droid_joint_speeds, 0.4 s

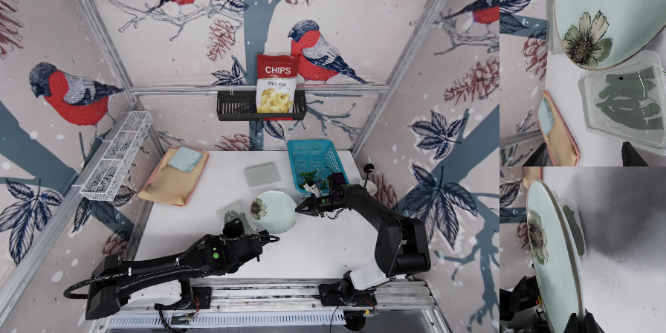R joints 3 91 59 -47 -56 9, 284 -147 138, 5 84 -54, 2 -54 -84, 4. L joints -72 64 45 -38 -48 27, 199 97 176, 82 -11 -56, -57 -16 -81, 57. Camera -107 60 898, 64 -1 -77, -2 -100 0

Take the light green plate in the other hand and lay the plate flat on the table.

[-0.38, 0.05, -0.07, -0.48, 0.04, -0.73, 1.00, 0.10, 0.05, 0.07, -0.11, 0.13, -0.31, 0.39]
